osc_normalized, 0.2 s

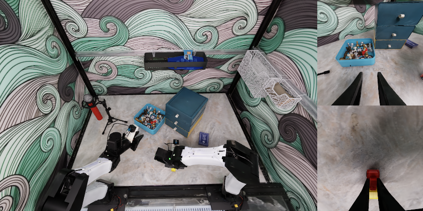R 164 -47 31, 34 -5 -94, -15 -99 0, 17. L 295 152 119, 72 -61 -34, -64 -76 0, 32. Camera -130 38 871, 65 0 -76, -2 -100 -1

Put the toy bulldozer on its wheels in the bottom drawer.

[-0.004, 0.005, 0.044, 0.004, 0.003, 0.000, 1.00, 0.001, 0.000, 0.002, 0.000, 0.000, 0.000, 0.32]
